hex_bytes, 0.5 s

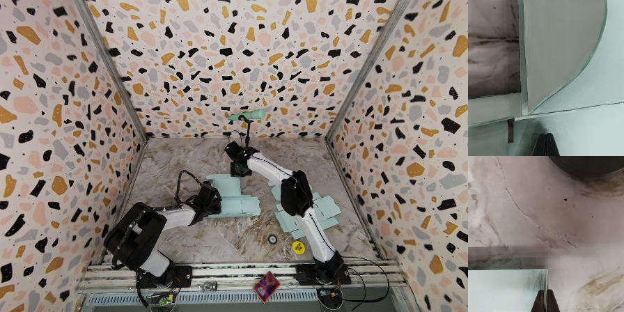R 47 814 576, -3 94 34, 100 2 3, 2. L -68 851 415, 30 81 51, 93 -36 2, 0. Camera 868, 2 76 65, 100 -2 0

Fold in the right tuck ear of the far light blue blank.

7FE7FD7FE7FD7F3800FBC7FE8007FF800800800FFF
